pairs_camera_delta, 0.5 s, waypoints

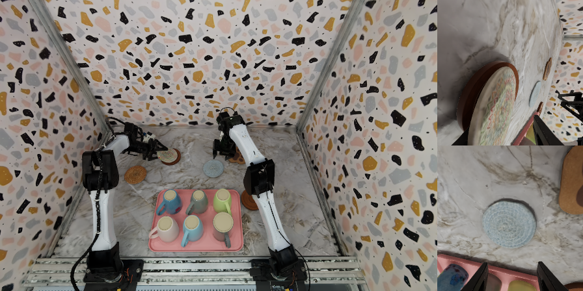R 7 57 985, -27 62 74, 96 17 21, 55. L -291 36 1057, 77 22 60, 58 -64 -50, 55. Camera 886, 2 -65 -76

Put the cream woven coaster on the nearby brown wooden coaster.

R: position x=-1 y=+0 z=+0 rotation rx=-0.4 ry=-0.3 rz=-0.2 grip=+1 | L: position x=-40 y=+6 z=-11 rotation rx=-4.5 ry=-12.0 rz=+10.1 grip=+1
